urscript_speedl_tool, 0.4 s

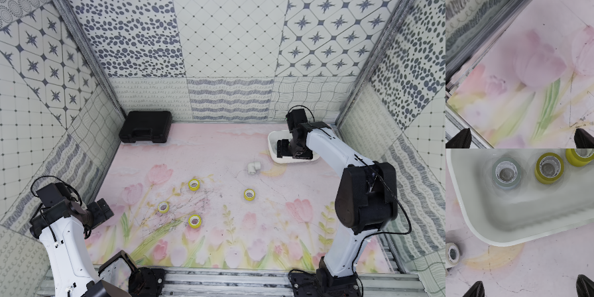R 257 678 518, 9 92 38, 99 -4 -14, 74. L -446 673 251, -28 91 31, 75 0 66, 93. Camera 805, -2 77 63, 100 3 0

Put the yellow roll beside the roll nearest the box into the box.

speedl(in_tool([-0.203, -0.180, -0.071, 0.24, 0.08, -0.49]), a=5) # right
rq_move(35) # right
speedl(in_tool([0.000, 0.000, 0.000, 0.00, 0.00, 0.00]), a=5) # left
rq_move(0) # left
